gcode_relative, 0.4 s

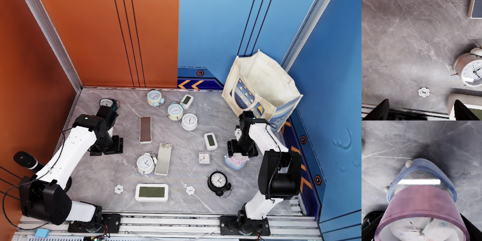R 288 -309 76, -3 -1 -100, 1 -100 1, 81. L 248 256 162, 10 2 -100, 14 -99 -1, 78. Camera -139 -19 964, 57 -2 -82, 1 -100 3

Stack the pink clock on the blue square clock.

T1 G91 G1 X-0.3 Y2.2 Z1.0 A0.0 B0.3 C1.1 S39.8
T2 G91 G1 X0.0 Y0.0 Z0.0 A0.0 B0.0 C0.0 S77.7
